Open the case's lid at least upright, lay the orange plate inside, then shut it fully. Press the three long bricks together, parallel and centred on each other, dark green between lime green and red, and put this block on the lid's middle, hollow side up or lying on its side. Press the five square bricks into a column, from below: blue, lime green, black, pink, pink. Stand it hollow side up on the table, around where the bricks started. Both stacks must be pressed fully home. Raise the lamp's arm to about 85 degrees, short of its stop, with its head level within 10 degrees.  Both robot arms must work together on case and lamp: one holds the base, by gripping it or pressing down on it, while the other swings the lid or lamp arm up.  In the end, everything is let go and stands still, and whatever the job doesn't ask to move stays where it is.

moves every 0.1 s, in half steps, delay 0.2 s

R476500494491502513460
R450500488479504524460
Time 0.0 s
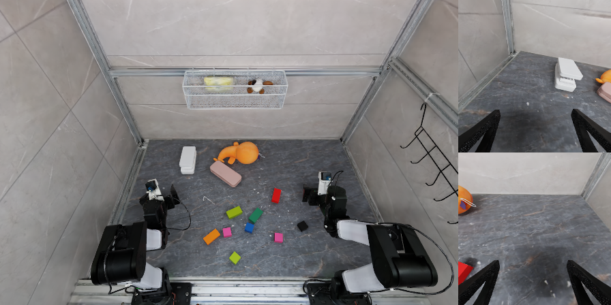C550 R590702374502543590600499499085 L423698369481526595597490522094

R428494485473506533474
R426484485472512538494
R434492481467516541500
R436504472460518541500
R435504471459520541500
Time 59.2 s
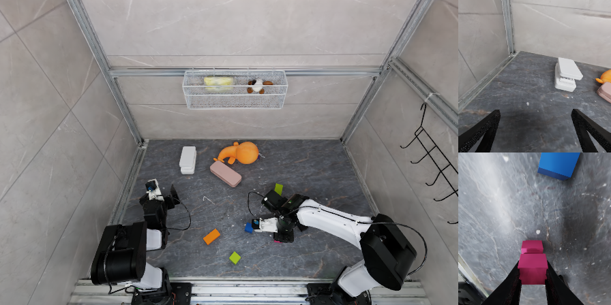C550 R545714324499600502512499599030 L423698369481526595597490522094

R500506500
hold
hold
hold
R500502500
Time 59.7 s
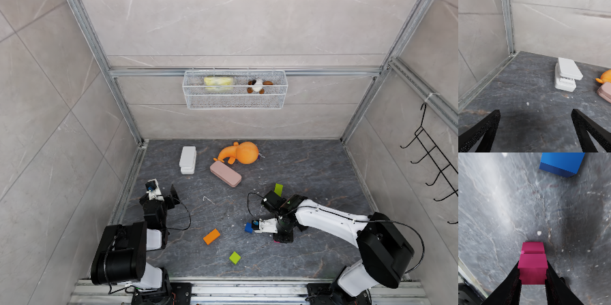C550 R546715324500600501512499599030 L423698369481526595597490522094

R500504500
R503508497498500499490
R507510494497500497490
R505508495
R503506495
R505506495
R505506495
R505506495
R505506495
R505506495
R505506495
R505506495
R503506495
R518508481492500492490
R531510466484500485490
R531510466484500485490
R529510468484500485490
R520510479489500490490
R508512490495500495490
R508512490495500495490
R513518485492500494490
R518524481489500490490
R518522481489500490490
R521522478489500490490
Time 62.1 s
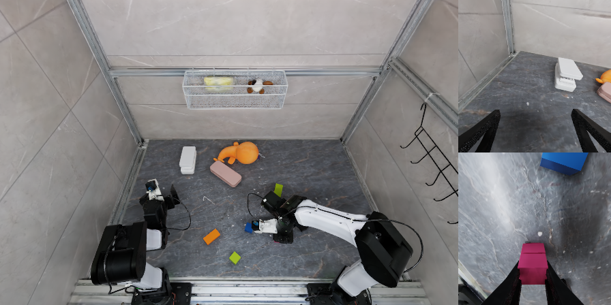C550 R546716323500600500512500599030 L423698369481526595597490522094

R522526474487500489490
R526530471486500487490
R529534468484500485490
R533536465484500483490
R536540460481500482490
R536540460481500482490
R536540462481500482490
R534538463481500482490
R534538463481500482490
R534538463482500484490
R536538462482500484490
R534538463482500484490
R532538463482500484490
R533538465482500484490
R524528473487500489490
R515516484492500494490
R506508492497500497490
R498498500502500501490
R500468500
R500438500
R504408501502506500490
R506384509505512503490
R520404516505526505490
R539438515502538501490
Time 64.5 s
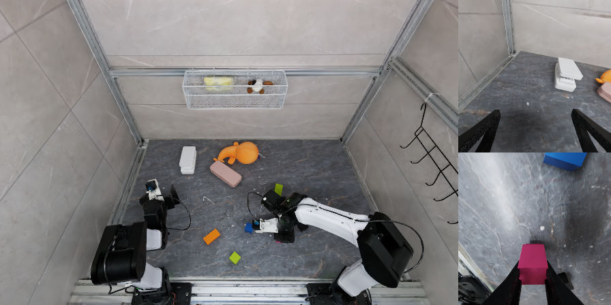C550 R546707324500600499516501599030 L423698369481526595597490522094

R548466513500546500490
R545476516502548500490
R542476519505548503490
R542476519507550502490
R544478518507550502490
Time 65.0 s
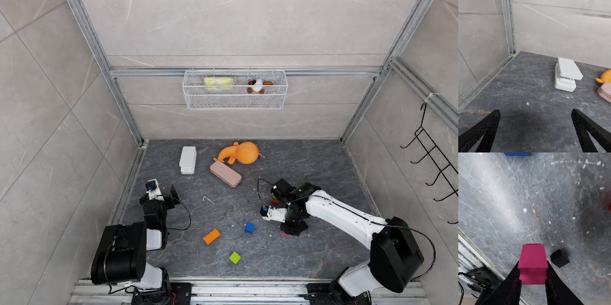C550 R554704327501600498541502591030 L423698369481526595597490522094

R542480519505550503490
R542480519505550503490
R542480519507550502490
R541480517507550502490
R542480519506550501490
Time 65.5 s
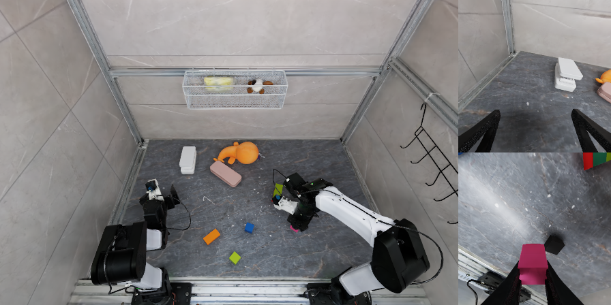C550 R563704331501600498568501573030 L423698369481526595597490522094

R540482521506550501490
R538484520506548501490
R527484516506536501490
R515494513506522501490
R506502509506510501490
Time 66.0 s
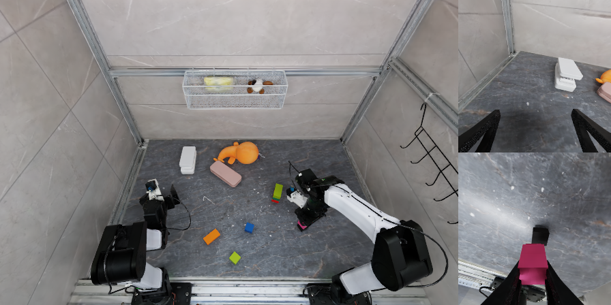C550 R571703334501600497587501549030 L423698369481526595597490522094

R502508508506506501490
R502508510506504501490
R501508514507504502490
R502508516507504502490
R501510514506504501490
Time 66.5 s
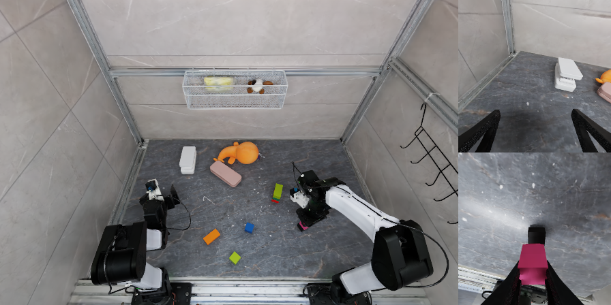C550 R573707334501600497590501545030 L423698369481526595597490522094

R499506513506502501490
R499500513506502501490
R499494513507502502490
R498492511506500501490
R498492509
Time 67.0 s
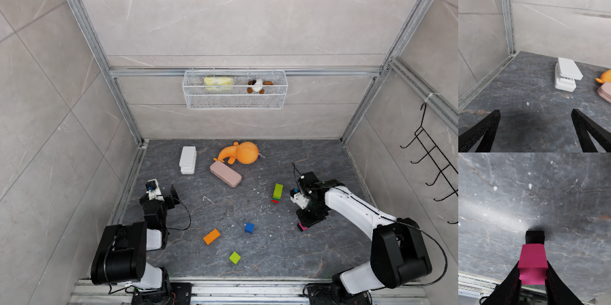C550 R573709335501600498590500543030 L423698369481526595597490522094

R498492509
R498492509
R499492506
R499492506
R499492506
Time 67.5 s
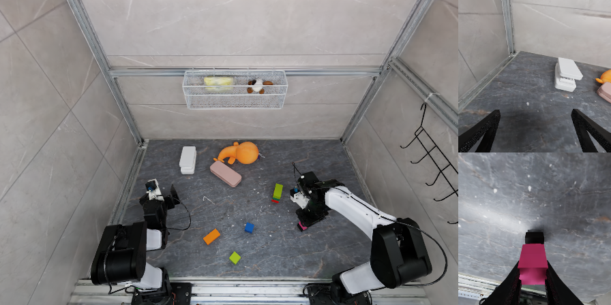C550 R573709335500600499590500543030 L423698369481526595597490522094

R499492506
R499492504
R497492505
R497494505
R499496504
R499496504
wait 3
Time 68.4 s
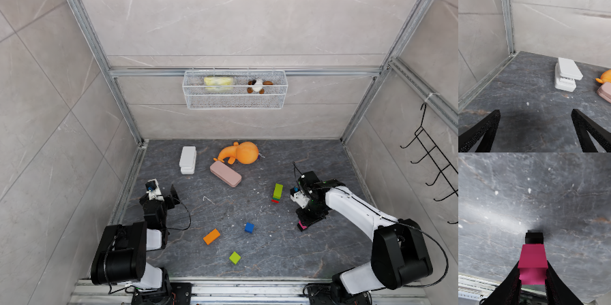C550 R572708336500600500590500543030 L423698369481526595597490522094

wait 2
R502508500
R502514501
R502514500
R501516498
R502520493
R504520491
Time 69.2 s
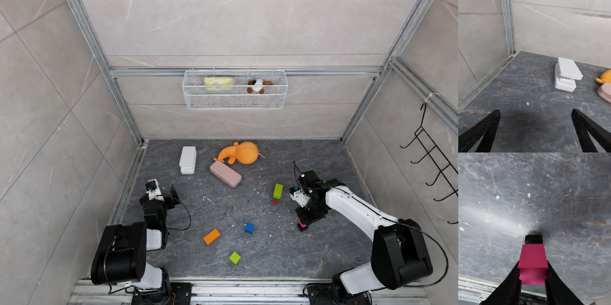C550 R572708337499600502590500543030 L423698369481526595597490522094

R503520489
R505518488494500499490
R505518486494500499490
R505518486494500499490
R505518486493500498490
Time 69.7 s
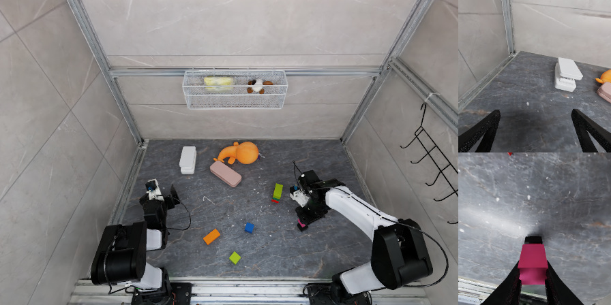C550 R572708337499600503590500543030 L423698369481526595597490522094

R506514490493500498490
R503510495
R503508495
R501508496
R501504498
